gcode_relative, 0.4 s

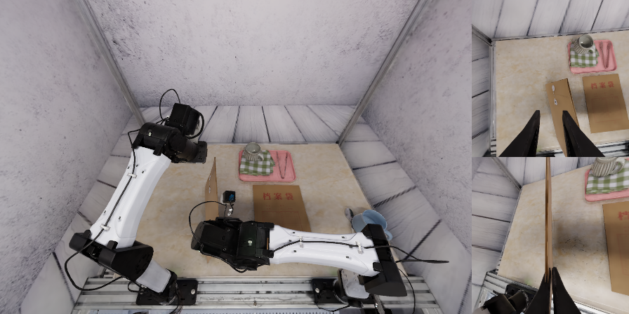R 169 120 223, 65 32 -69, 11 -94 -33, 1. L 359 196 333, 55 -8 -83, -10 -99 3, 30. Camera -61 60 802, 66 0 -75, 0 -100 -1

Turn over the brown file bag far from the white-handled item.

T1 G91 G1 X-4.2 Y-22.7 Z-66.4 A22.5 B1.7 C-1.0 S0.0
T2 G91 G1 X0.5 Y-2.0 Z0.1 A-0.3 B0.1 C0.0 S30.0
